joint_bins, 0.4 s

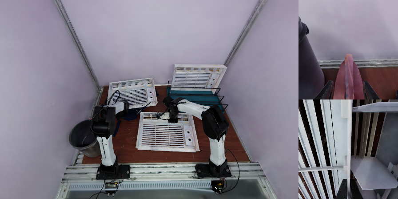R joints 34 118 87 -55 3 -53, 335 -90 35, 7 0 -100, 100 -7 7, 3. L joints -7 115 72 -60 -74 -104, 338 427 118, 4 96 -28, 100 -4 0, 41. Camera -116 77 861, 63 0 -78, -1 -100 -1

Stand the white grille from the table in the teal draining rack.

126 105 143 97 134 126 0 128 128 128 128 128 128 123
